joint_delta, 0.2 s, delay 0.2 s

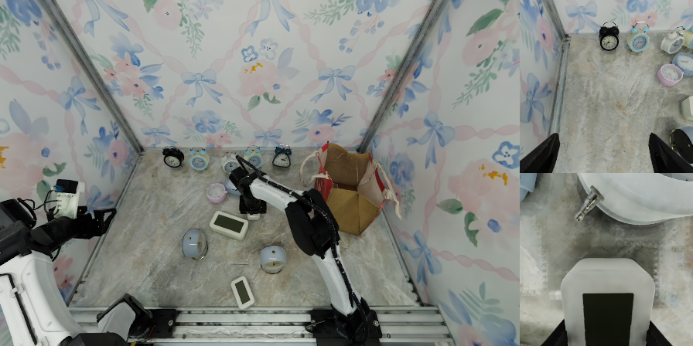R joints 39 132 106 -56 6 37, 379 -25 18, 15 -2 -99, 1 -100 2, 52. L joints 47 55 59 -53 39 36, 244 410 261, 80 -6 -60, -7 -100 0, 81. Camera -46 -48 796, 63 0 -78, 0 -100 0

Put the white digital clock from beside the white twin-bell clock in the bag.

R500491533458500500478 L500500500500500500499
